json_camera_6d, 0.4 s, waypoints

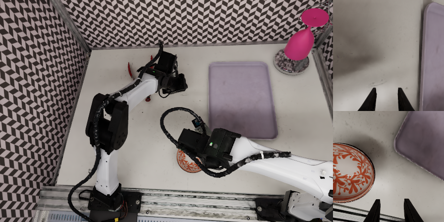R 164 129 709, 23 10 97, 84 -52 -15, 29. L 70 -104 918, 53 6 85, 84 -16 -51, 29. Camera 842, -12 -43 -90
{"right": {"position": [0.164, 0.129, 0.709], "rotation": [-0.489, -0.848, 0.205, 0.841, -0.521, -0.146], "gripper": 0.029}, "left": {"position": [0.070, -0.104, 0.918], "rotation": [-0.108, -0.985, 0.133, 0.842, -0.162, -0.515], "gripper": 0.029}}

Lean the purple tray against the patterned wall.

{"right": {"position": [0.274, 0.082, 0.687], "rotation": [-0.524, -0.830, 0.192, 0.828, -0.549, -0.115], "gripper": 0.030}, "left": {"position": [0.155, -0.074, 0.910], "rotation": [-0.172, -0.959, 0.224, 0.642, -0.282, -0.713], "gripper": 0.028}}
